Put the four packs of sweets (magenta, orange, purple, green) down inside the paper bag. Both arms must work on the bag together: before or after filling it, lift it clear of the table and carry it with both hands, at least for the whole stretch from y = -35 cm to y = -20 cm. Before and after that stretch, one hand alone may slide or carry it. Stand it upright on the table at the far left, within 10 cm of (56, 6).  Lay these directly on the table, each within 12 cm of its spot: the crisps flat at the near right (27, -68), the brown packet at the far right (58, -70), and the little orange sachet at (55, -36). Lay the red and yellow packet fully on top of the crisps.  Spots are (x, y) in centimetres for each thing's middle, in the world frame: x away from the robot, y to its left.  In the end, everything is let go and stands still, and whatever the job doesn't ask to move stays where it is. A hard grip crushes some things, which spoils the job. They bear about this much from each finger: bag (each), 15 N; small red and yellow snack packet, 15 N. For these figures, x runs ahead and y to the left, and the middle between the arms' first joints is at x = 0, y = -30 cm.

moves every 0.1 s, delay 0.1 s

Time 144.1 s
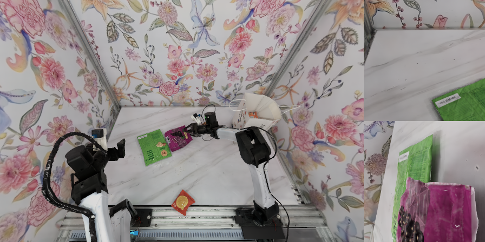C550 R505679381406533510534590527051 L422633337501534594600499499095

R498501499500500500495
R496501497500500499495
R494501495500500499494
R494501494500500499494
R494501495500500499494
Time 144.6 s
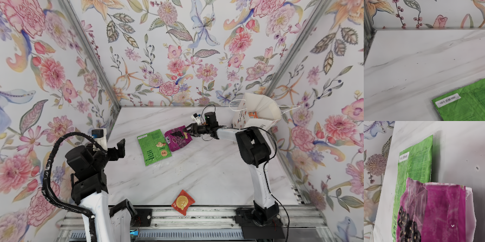C550 R505679381406533510534590527044 L422633337501534594600499499095

R494500497500500500494
R496500499500500500494
R497500499500501499494
R497501499500500499494
R497501499500500499494
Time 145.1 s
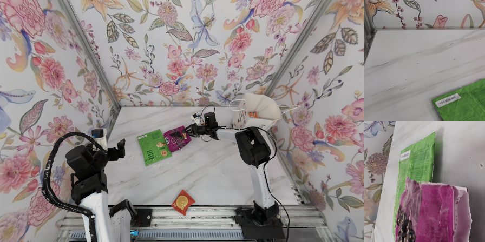C550 R504679380406532510534590527034 L422633337501534594600499499095

R498500499500500499494
R498500499500500499494
R499500499500500500494
R500500500500500500494
R500500500500500500494
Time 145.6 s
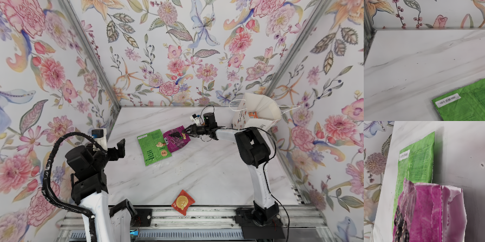C550 R504679379406533510534590527025 L422633337501534594600499499095

R500500500500500500494
R500500500500500500494
R500500500500500500494
R500500500500500500494
R501500500500500500495
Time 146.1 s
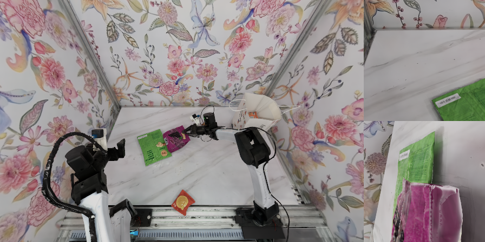C550 R504679379406533510534590527013 L422633337501534594600499499095

hold
hold
hold
R504491503505500494495
R508481506510500488495
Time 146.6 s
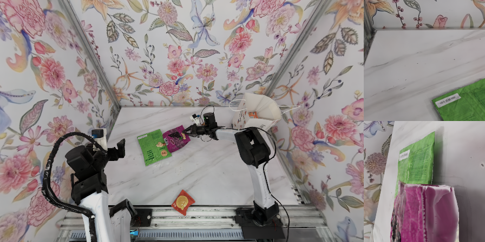C550 R504679379406533510535590527011 L422633337501534594600499499095

R510472509515500483495
R510467511519500480507
R508469508519499479500
R505474503518499478500
R504469500514499480500
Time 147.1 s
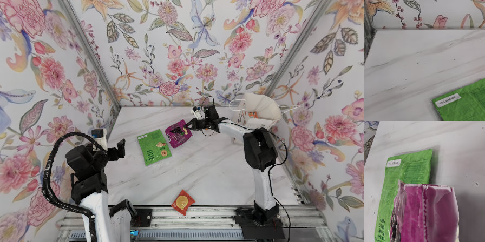C550 R506667383414548519551575542010 L422633337501534594600499499095

R504460498512499483500
R514446502510502489500
R523436503510504494500
R536436503510507498500
R545439503511509500500
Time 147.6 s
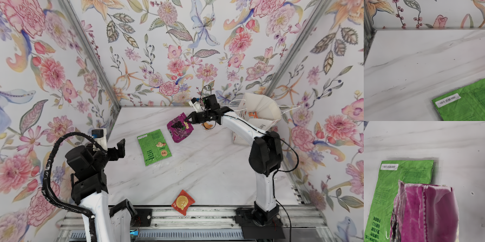C550 R508649382423558527562559552010 L422633337501534594600499499095

R554444505512512500500
R557450504513513500500
R554456499512513500500
R552459496512512500500
R552458493513513500500
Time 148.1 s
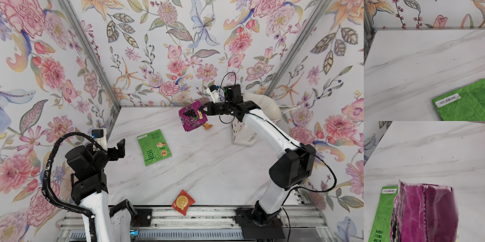C550 R526627381427552545568552551010 L422633337501534594600499499095

R553457491515513500500
R554457488516514500500
R553456486517515499500
R555456488517516498500
R556456490517518498500
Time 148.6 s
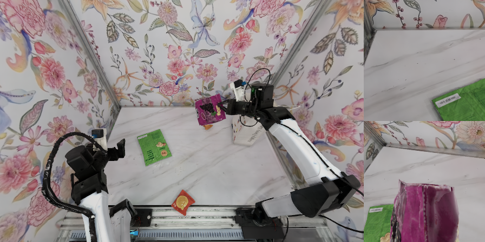C550 R547611373436543564577544546010 L422633337501534594600499499095

R559459498515520496500
R562463504513522495500
R557471514508522494500
R553475519505521494500
R547475520504519494500
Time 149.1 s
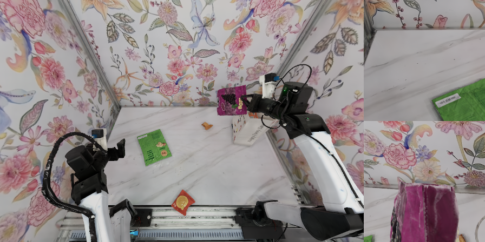C550 R570594368458532585589533531010 L422633337501534594600499499095

R545481527502518494500
R545489532498518494500
R546492535497518494500
R548496534496519493500
R549497531496519493500
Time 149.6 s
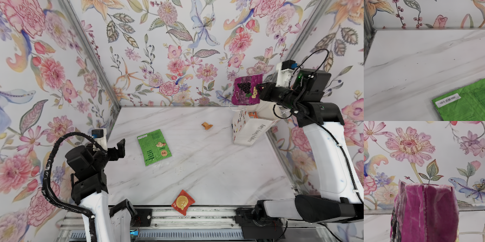C550 R586585375479533592596527512010 L422633337501534594600499499095

R546498529495518494500
R537500523496514495500
R533503520496512496500
R530506516496510496500
R529504516497510496500
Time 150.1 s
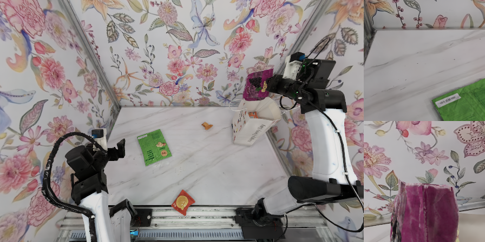C550 R598583382496538592598521495010 L422633337501534594600499499095

R527504516498509496500
R524504515499508497500
R522503515499507497500
R521502515500507497500
R520501515500506497500
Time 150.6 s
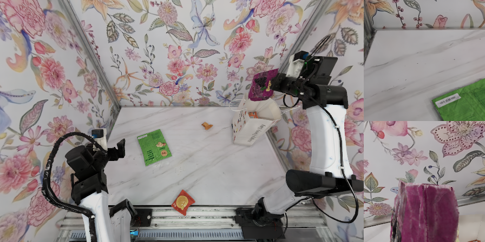C550 R604584384504541591597518487010 L422633337501534594600499499095

R519502515500506498500
R519502515500506498500
R516502514500505498500
R513503512500504498500
R512502511500503499500
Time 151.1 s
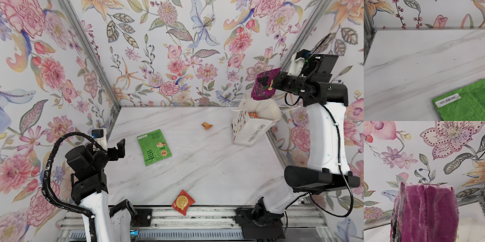C550 R607584385508542590597517483010 L422633337501534594600499499095

R511502511501503499500
R511501512501503499500
R510502512501503499500
R509501511
R506500507
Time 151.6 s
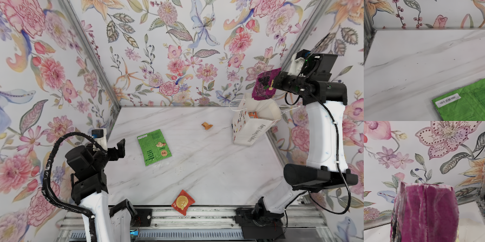C550 R609585386510543590597516481010 L422633337501534594600499499095

R503495504
R501492502503500499500
R500493501503500499500
R500497501
hold
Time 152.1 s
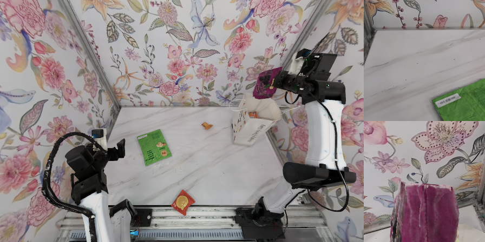C550 R610584387512541590597516480010 L422633337501534594600499499095

R499503500
R499504500
R499504500
R499504500
R499503500
R499502499
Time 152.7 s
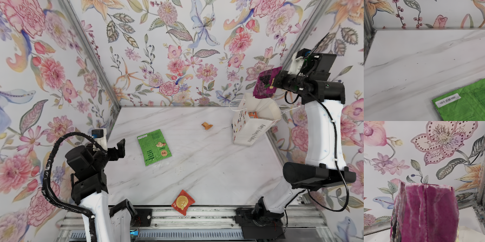C550 R610584388512541590597515480010 L422633337501534594600499499095

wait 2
R499498499
R499497498
R499497498
R500513499497499503500
R501528500494498506500
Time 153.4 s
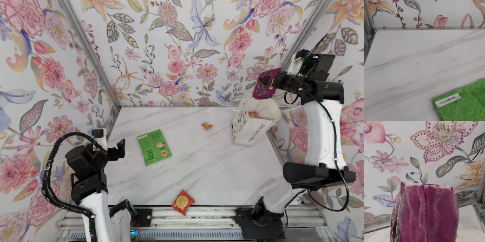C550 R610585388512542590597515480010 L422633337501534594600499499095

R502536500492497508500
R502537500492497510500
R501533500493496511500
R498528499495496512500
R498529499495496513500
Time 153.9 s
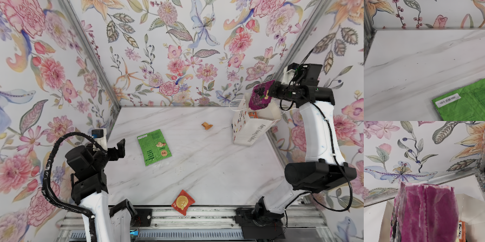C550 R612601389508554584596519479010 L422633337501534594600499499095

R497532499494496514500
R497529499495496513500
R497531500495496514500
R497531501495496514500
R497530502495496514500
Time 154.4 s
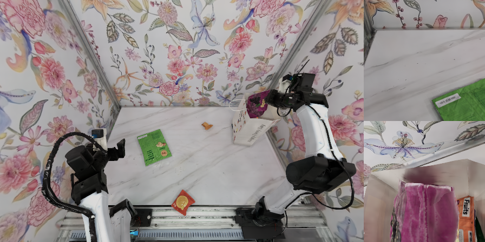C550 R613617389497564577593529479010 L422633337501534594600499499095

R496521502496497511500
R495521503496497511500
R495523504495497510500
R497527503494497510500
R498527503494498510500
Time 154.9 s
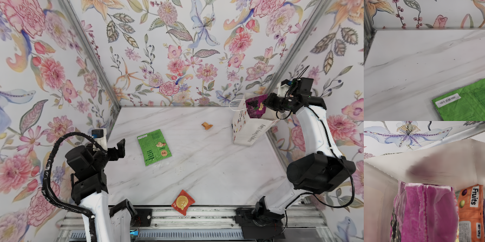C550 R613623389490566575591536481010 L422633337501534594600499499095

R497522502495498509500
R497519502496498508500
R497517502496498508500
R497519501496499508500
R497521501495499508500
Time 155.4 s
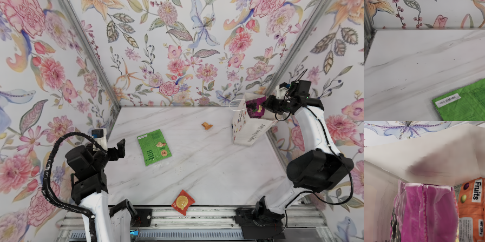C550 R613627389486567573590540481010 L422633337501534594600499499095

R497521501495499508500
R497516501496499508500
R497514501496499507500
R497513500496499506500
R497512500496499506500
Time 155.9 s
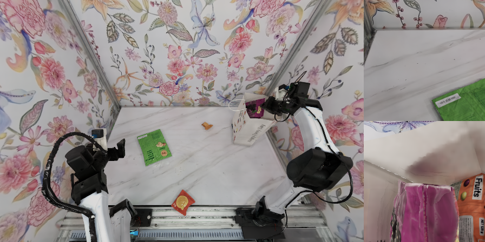C550 R614630389484567572589542480010 L422633337501534594600499499095

R497512500497499506500
R497512500497499506500
R497510500497499505500
R497507500497499503500
R497504499
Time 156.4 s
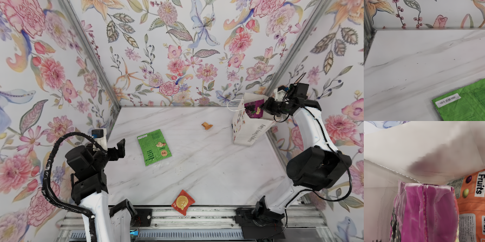C550 R613632390481568571587545480010 L422633337501534594600499499095

R498500498
R499498497
R499498498
R499497498
R500496499
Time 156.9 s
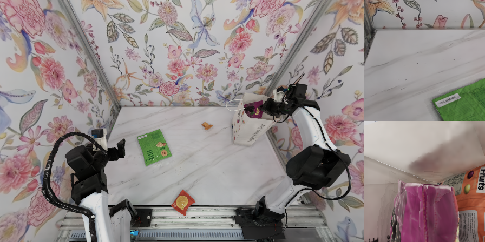C550 R613634389480569569587546480010 L422633337501534594600499499095

R500496500
R500495500
R500495501
R500496501
R500497501
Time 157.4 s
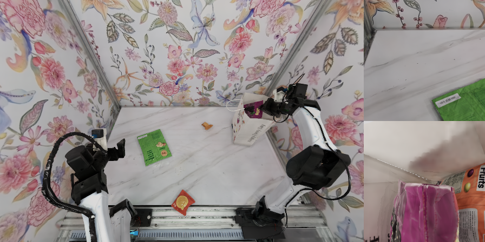C550 R613633389480569569587546480010 L422633337501534594600499499095

R500499500
hold
hold
R500500500501500500516
R500500500501501500516
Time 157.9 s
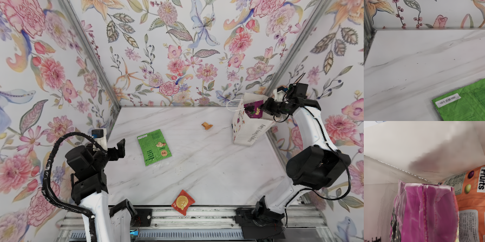C550 R613633389480569569587546480012 L422633337501534594600499499095

R500500500500501500511
hold
R501502498
R501502498
R501486494502501496500
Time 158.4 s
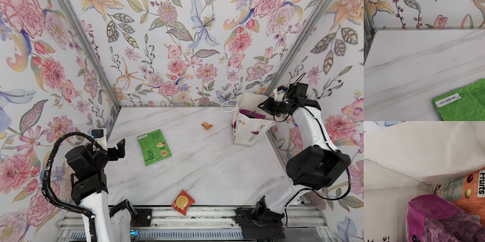C550 R613632390480568570586546480025 L422633337501534594600499499095

R500470491504502492500
R499452492508503487500
R497439496512504483500
R492437490510503479500
R490443480506503478500
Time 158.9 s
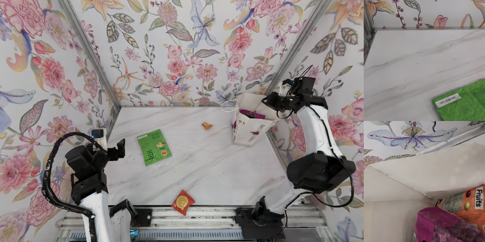C550 R612618389489563577590539481025 L422633337501534594600499499095

R490462468499503479500
R490479461493503480500
R491493460489502482500
R496501471490502486500
R499504475490502488500
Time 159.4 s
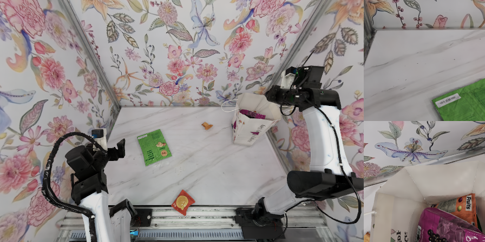C550 R605601379502560580597519482025 L422633337501534594600499499095

R499504478491502489500
R497500479492501490500
R497497480494500491500
R499496482495500492500
R500498484495501492500
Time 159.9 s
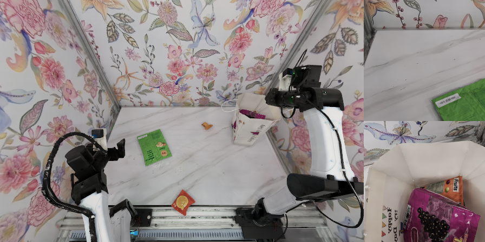C550 R603601372509566575598509481025 L422633337501534594600499499095

R499499486496500493500
R498499487496500493500
R499499487496500493500
R499499489496500494500
R501499492497500495500
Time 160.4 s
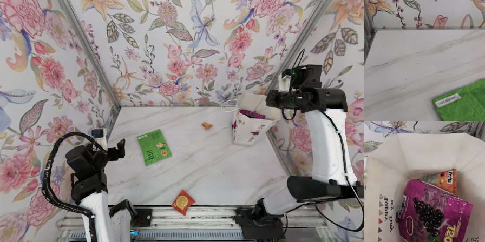C550 R601600368512567573598504481025 L422633337501534594600499499095

R502500494497501496500
R502501496498501496500
R502501497498500497500
R501502497498500497500
R501502497498500497500
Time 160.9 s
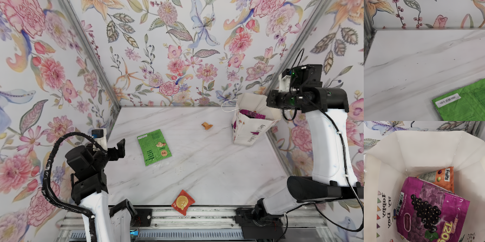C550 R601599367513568572598502480025 L422633337501534594600499499095

R501501498498500497500
hold
hold
R501503501
R500504502
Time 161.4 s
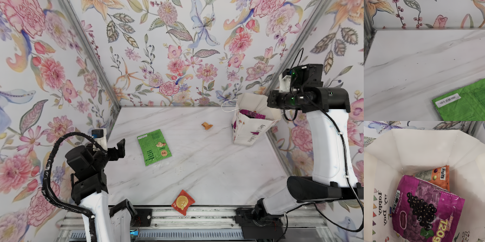C550 R602599366515568572598500480025 L422633337501534594600499499095

R500504502
R500504502
R489509511499495497500
R478514520499491494500
R471518526499488492500
R469518530501487491500
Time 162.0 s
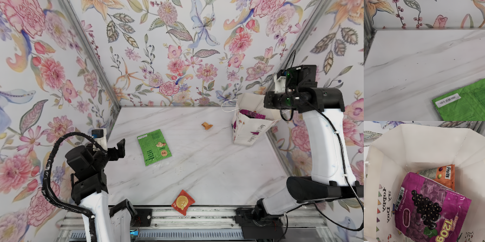C550 R597601367513569571599496486025 L422633337501534594600499499095

R470517531502487490500
R470515530503487490500
R467514529504487490500
R466516528504487490500
R465516527504487490500
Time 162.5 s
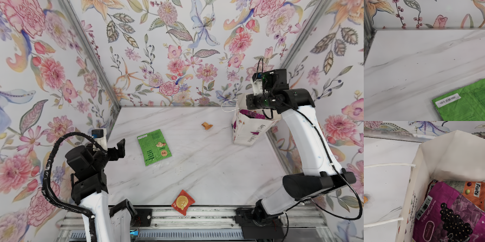C550 R585608375508569572599485504025 L422633337501534594600499499095

R464517525504487490500
R463517524504487490500
R462518522504487490500
R475512518504491493500
R474513515504491493500
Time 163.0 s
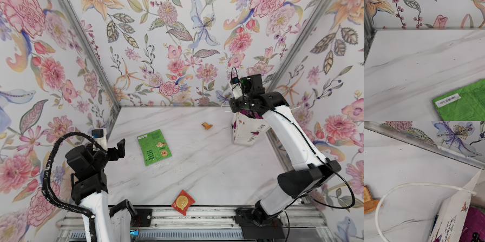C550 R568616382501567574593472524025 L422633337501534594600499499095

R471514513505491493500
R462518512505488492500
R470515511504491494500
R471515511504491493500
R470516510505491493500
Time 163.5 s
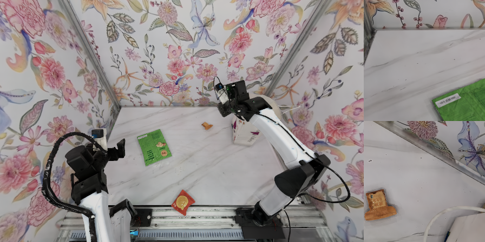C550 R556622384497566575585463536025 L422633337501534594600499499095

R463519508505489492500
R469517507503491494500
R470517507504492494500
R470517506505492494500
R463521503505490492500
